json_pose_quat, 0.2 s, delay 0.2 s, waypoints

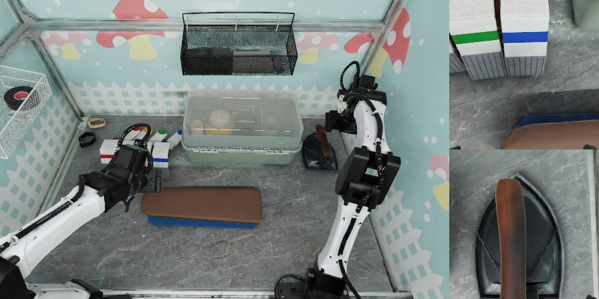R 493 -478 166, 39 -5 -92, -14 -99 0, 67. L 334 168 158, 61 -8 -79, -13 -99 0, 77. Camera -114 -30 871, 61 -6 -79, -7 -100 2
{"right": {"position": [0.493, -0.478, 0.166], "rotation": [0.013, 0.977, -0.071, 0.200], "gripper": 0.067}, "left": {"position": [0.334, 0.168, 0.158], "rotation": [0.021, 0.944, -0.062, 0.324], "gripper": 0.077}}

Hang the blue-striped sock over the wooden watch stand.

{"right": {"position": [0.493, -0.478, 0.165], "rotation": [0.014, 0.976, -0.077, 0.203], "gripper": 0.066}, "left": {"position": [0.331, 0.171, 0.163], "rotation": [0.019, 0.943, -0.058, 0.328]}}
